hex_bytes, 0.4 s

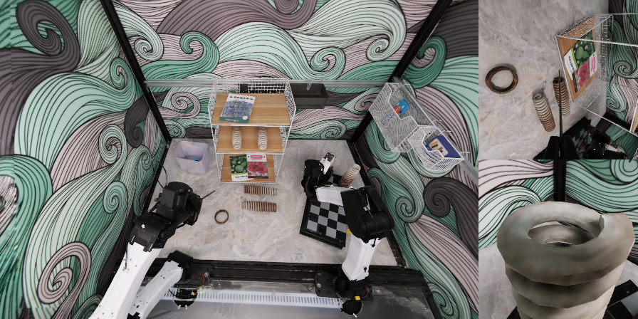R 406 769 558, 68 23 69, 71 2 -71, 47. L -159 651 319, 25 71 65, 25 -70 67, 3. Camera 897, -2 79 62, 100 2 0

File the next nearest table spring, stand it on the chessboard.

80080080080080080049C800800800800800800FFF
